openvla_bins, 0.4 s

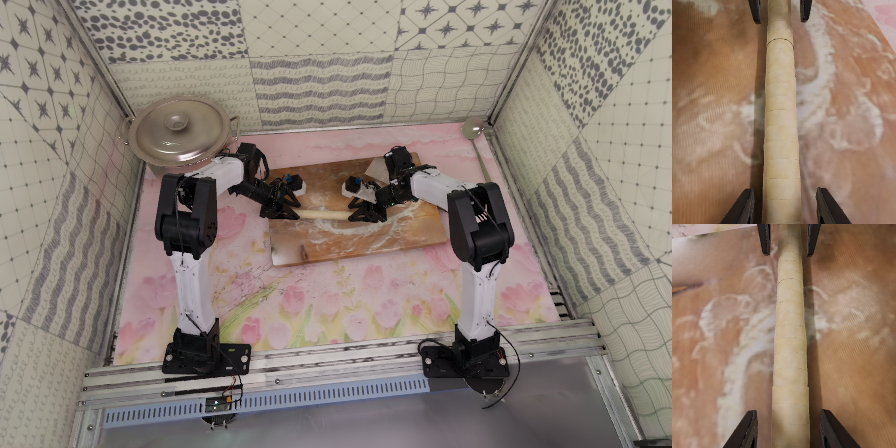R 47 -33 1054, -77 33 55, 1 -85 53, 39. L -113 -38 1057, 74 40 54, -6 84 -54, 38. Camera 944, 2 -51 -86

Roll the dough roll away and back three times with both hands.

125 132 135 128 128 128 106 131 135 136 128 128 128 106
